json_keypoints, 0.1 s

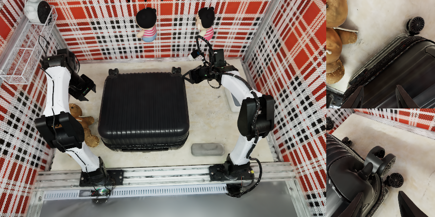R 455 -130 195, 45 66 -60, 64 -71 -30, 52. L 333 340 223, 14 -14 -98, 74 -64 20, 44. Camera -166 17 930, 50 -1 -86, -4 -100 -1
{"right": {"points": [400.9, -209.6, 267.0, 432.1, -104.6, 206.1, 478.4, -155.9, 184.5]}, "left": {"points": [316.4, 357.2, 340.8, 357.1, 319.7, 229.5, 309.5, 361.2, 216.8]}}

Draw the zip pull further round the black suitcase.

{"right": {"points": [384.5, -252.2, 236.6, 424.7, -145.8, 185.6, 467.8, -193.2, 165.0]}, "left": {"points": [334.9, 352.6, 357.1, 381.1, 316.3, 246.4, 336.7, 371.2, 233.2]}}
